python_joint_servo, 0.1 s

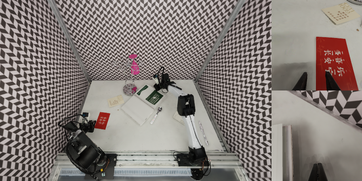R joints 12 151 129 -25 -19 -18, 633 -116 31, 56 44 -70, 61 -79 -1, 0. L joints 50 73 22 -7 47 41, 249 411 51, 78 -19 -59, -14 -98 13, 32. Camera -108 61 881, 63 1 -78, 0 -100 -1
right.servo_j([0.203, 2.629, 2.255, -0.445, -0.323, -0.322])
right.gripper.move(0.000)
left.servo_j([0.874, 1.275, 0.380, -0.122, 0.815, 0.714])
left.gripper.move(0.032)

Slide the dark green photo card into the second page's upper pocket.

right.servo_j([0.203, 2.627, 2.258, -0.447, -0.320, -0.325])
left.servo_j([0.874, 1.277, 0.384, -0.121, 0.815, 0.720])
left.gripper.move(0.031)
